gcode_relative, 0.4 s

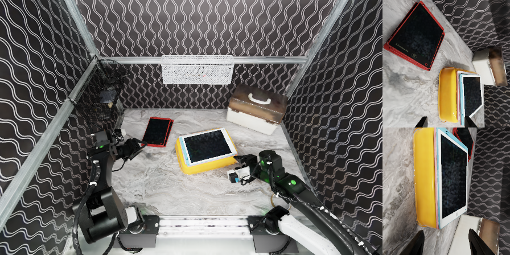R 227 -151 187, 62 52 -59, 60 16 78, 55. L 311 303 184, 57 -57 -59, 18 -62 76, 49. Camera -119 58 882, 62 0 -78, 1 -100 0

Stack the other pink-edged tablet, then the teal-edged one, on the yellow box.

M2
